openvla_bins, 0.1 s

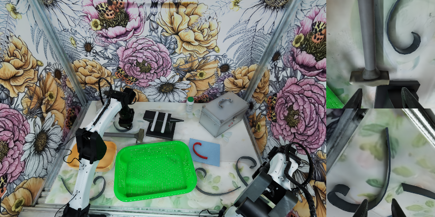R 439 335 761, 3 66 75, -77 50 -40, 31. L -197 92 959, 4 60 80, 6 -80 60, 53. Camera 877, -1 -68 -73

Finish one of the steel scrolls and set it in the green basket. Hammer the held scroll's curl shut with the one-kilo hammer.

128 128 128 128 128 128 82 128 128 128 128 128 128 143
